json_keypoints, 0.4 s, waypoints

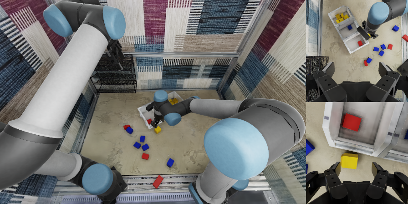R 352 9 83, -1 0 -100, 68 -74 -1, 62. L 440 199 520, 0 -28 -96, -100 0 0, 85. Camera -106 57 884, 63 -1 -77, -2 -100 -1
{"right": {"points": [353.4, 9.0, 203.2, 324.7, 38.9, 83.4, 380.1, -21.3, 83.0]}, "left": {"points": [439.7, 232.5, 635.4, 387.1, 199.1, 520.2, 492.0, 199.3, 520.0]}}

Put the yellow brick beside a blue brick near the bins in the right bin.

{"right": {"points": [335.2, 18.6, 194.0, 310.3, 51.6, 74.1, 358.6, -14.4, 73.8]}, "left": {"points": [439.4, 233.1, 635.3, 387.1, 199.1, 520.1, 492.0, 199.5, 520.1]}}
